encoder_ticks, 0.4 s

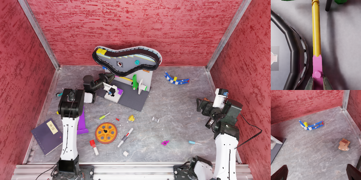R joints -24 52 42 -23 -24 0, 301 -375 231, 87 3 -49, -9 -97 -21, 91. L joints -4 141 80 62 47 89, 575 137 106, 62 -79 0, 0 0 -100, 14. Camera -132 21 962, 57 -3 -82, -1 -100 3
1772,2635,2525,1788,1780,2048,91,2002,3658,2962,2752,2579,3063,14

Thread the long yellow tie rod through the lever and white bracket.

1772,2635,2525,1788,1780,2048,91,1983,3645,2945,2750,2563,3064,0
